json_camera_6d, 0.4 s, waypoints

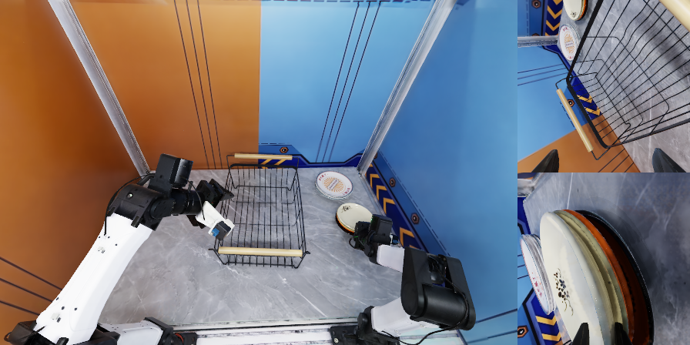R 406 230 901, 12 -7 99, -11 99 8, 17. L -101 91 619, 59 17 79, -54 81 23, 69. Camera 852, 1 -70 -71
{"right": {"position": [0.406, 0.230, 0.901], "rotation": [0.987, 0.117, -0.108, -0.108, 0.991, 0.082], "gripper": 0.017}, "left": {"position": [-0.101, 0.091, 0.619], "rotation": [0.602, 0.562, -0.566, -0.543, 0.809, 0.226], "gripper": 0.069}}

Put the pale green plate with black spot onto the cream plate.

{"right": {"position": [0.399, 0.242, 0.859], "rotation": [0.987, 0.118, -0.106, -0.114, 0.992, 0.046], "gripper": 0.028}, "left": {"position": [-0.101, 0.091, 0.619], "rotation": [0.603, 0.561, -0.567, -0.543, 0.810, 0.224], "gripper": 0.070}}
